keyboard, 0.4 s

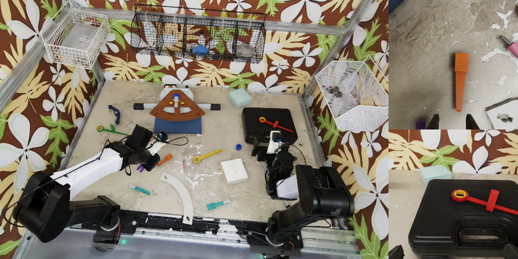R 330 776 487, 2 20 98, 100 -2 -2, 95. L -139 809 414, 32 87 37, 72 4 -70, 28. Camera 876, 2 82 57, 100 -3 0

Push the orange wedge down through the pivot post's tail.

L> a1 f3 s1 e1 x1
